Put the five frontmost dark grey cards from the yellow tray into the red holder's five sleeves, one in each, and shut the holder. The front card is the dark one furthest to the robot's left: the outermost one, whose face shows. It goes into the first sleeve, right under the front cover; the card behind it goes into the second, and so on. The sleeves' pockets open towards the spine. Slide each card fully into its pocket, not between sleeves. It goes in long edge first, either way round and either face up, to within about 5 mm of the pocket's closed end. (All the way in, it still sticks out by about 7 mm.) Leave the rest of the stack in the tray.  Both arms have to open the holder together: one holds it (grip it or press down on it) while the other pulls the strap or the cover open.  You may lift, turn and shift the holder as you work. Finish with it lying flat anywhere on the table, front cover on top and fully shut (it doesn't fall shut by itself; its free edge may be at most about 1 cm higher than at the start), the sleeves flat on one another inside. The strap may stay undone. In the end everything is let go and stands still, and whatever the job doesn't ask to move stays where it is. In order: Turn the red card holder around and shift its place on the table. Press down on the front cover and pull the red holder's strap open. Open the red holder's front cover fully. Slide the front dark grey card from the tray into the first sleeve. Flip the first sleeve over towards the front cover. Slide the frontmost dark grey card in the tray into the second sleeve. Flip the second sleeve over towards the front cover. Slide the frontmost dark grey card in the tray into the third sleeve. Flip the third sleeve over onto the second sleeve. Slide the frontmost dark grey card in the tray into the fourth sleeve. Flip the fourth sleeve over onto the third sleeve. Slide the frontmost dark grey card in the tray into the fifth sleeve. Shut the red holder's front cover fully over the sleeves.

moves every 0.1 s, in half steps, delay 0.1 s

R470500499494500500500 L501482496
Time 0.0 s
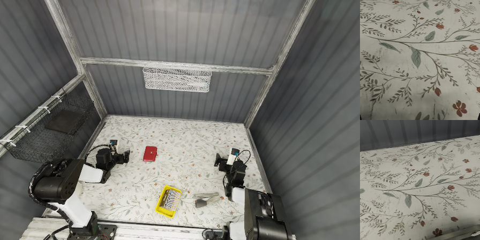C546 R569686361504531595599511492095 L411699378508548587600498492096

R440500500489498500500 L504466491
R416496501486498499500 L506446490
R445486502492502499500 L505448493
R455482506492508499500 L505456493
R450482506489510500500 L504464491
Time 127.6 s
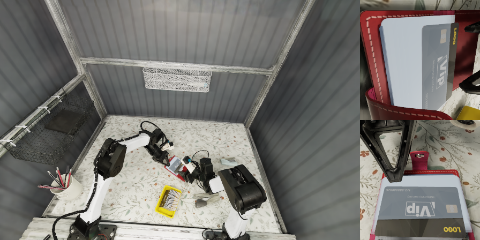C546 R506705349427547549556501583060 L489704355561570463555429455000

R501506498 L499520497
R501508498 L499520497
R500508500 L499520497
R500510500 L499518497
R499510502500500500500 L499520497
R499506504 L499520497
R498504506 L499520497
R498500506 L498520499
R499498504 L499520497
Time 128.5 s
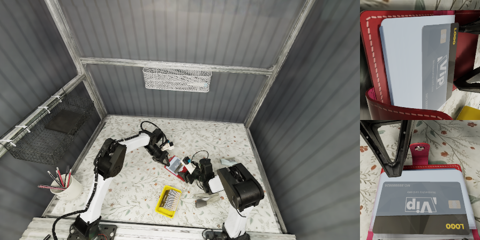C546 R506708349427548549556502583060 L489704355561570463555429455000

R499498504 L499520497
L499520497
L499520497
L499520497
L499520497
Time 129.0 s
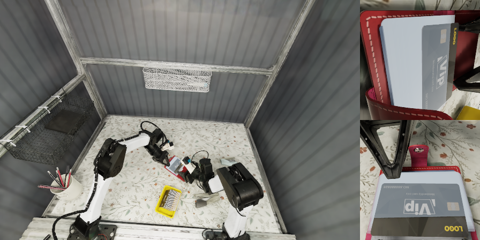C546 R506707349427547549556501583060 L489704355561570463555429455000

L499520497
L499520497
L499520497
L499520497
L499520497
L499520497
R497500501 L499520497
R494498504 L499520497
R491498505 L499520497
R490500505 L499520497
R488504502 L499520497
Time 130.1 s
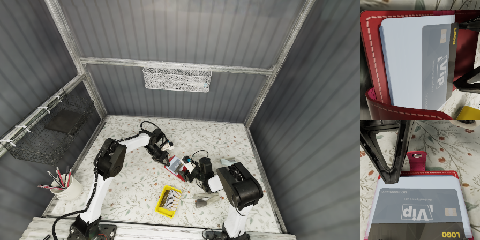C546 R505706350426546550556500583060 L489704355561570463555429455000

R490506503 L499520497
R492506503 L499520497
R492508503 L499520497
R494508504 L499520497
R494510504 L499520497
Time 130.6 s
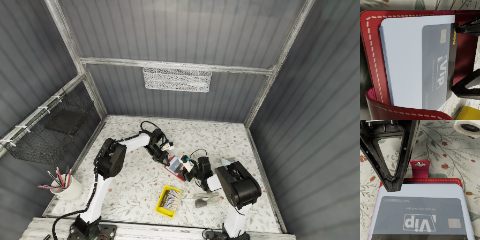C546 R503706351425545549555500584060 L489704355561570463555429455000

R497510503496504499500 L499520497
R499510502496506499500 L499520497
R503510499497506497500 L499520497
R503510499497506497500 L499520497
R503510499497504497500 L499520497
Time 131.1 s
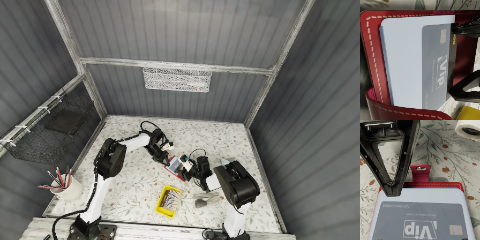C546 R502706352425545549555500584060 L489704355561570463555429455000

R505510498497504497500 L499520497
R505510498496504499500 L499520497
R505510498 L499520497
R503510497 L499520497
R504510495 L499520497
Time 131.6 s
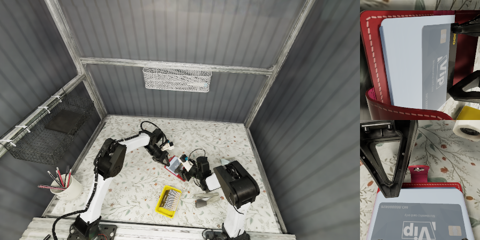C546 R502706352426545550556500583060 L489704355561570463555429455000

R504510495 L499520497
R502510494 L498520499
R502508494 L499520497
R502504494 L499512497499500504514
R502500494 L499506497499496504506
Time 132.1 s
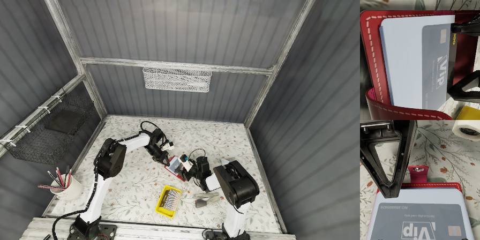C546 R502706352426545550556500583060 L489704355561570463554429455001

R503494493 L499500497499494504505
R505490493 L496498500500494506500
R511490487 L499488497500494504506
R517492483 L499482497500494504505
R517492485 L499484497500494504500
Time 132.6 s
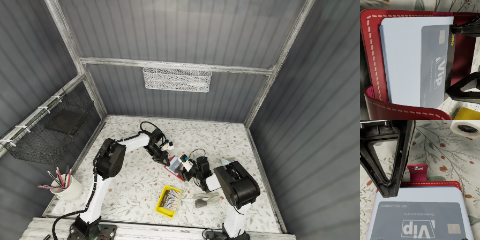C546 R502706352427546550556500583060 L489704355562570464556429457005

R516492487 L498486499
R518492488 L497486501
R520490487 L496486500
R513492488 L492486503
R503482497 L490486505
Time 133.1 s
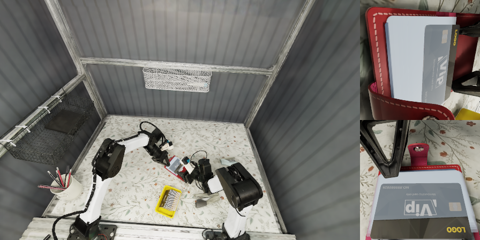C546 R505708349428549550558501582060 L489704355562571465558430458006

R500480500505496504500 L491490505
R500484500505496504500 L494492504
R500484500505496504500 L506484496498502493500
R499484502505496504500 L513478488495504490500
R499484502505496504500 L518474488494504487500
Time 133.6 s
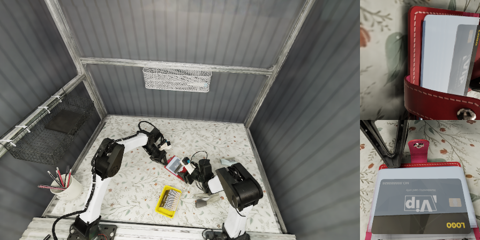C546 R506708349428549550558501582060 L485706357557576469563435458006

R499484502505496504500 L518474488494504487500
R499484502505496504500 L518474488494504487500
R499484502505496504500 L518474488494504487500
R499484502505496504500 L519476490494502487500
R497484501505496504500 L517476494496502488500
R496484500 L513480499499500491500
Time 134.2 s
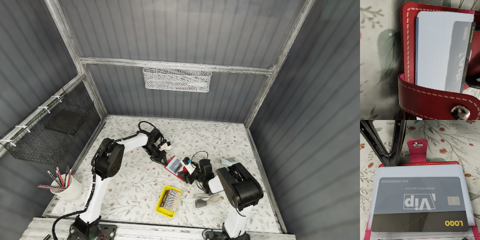C546 R506708348428549550557501582060 L485706356559574467561433458006

R495484502 L510484502500500494500
R497486503 L507488505
R496488505 L504490506
R499490504 L503492503
R499494504 L501496503
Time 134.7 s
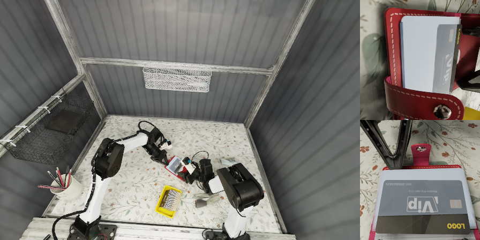C546 R506707348427547549556501583060 L487704356561571466559430459006

R499494504
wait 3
R499500502 L500494500
L501490498
R499502502 L501486498
R499504504 L501482498
R499504504 L500482500
